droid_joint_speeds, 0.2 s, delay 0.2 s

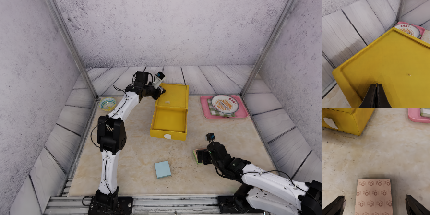R joints 40 56 20 -9 19 22, 243 -176 79, 72 17 -68, 18 -98 -5, 85. L joints -17 127 119 -27 32 22, 558 47 236, 52 -71 -48, -81 -59 -2, 0. Camera -143 59 872, 66 0 -75, -1 -100 -1

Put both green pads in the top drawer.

[0.01, 0.00, 0.00, 0.00, 0.01, 0.01, 0.00, 0.00, 0.02, 0.03, -0.03, 0.00, -0.01, 1.00]
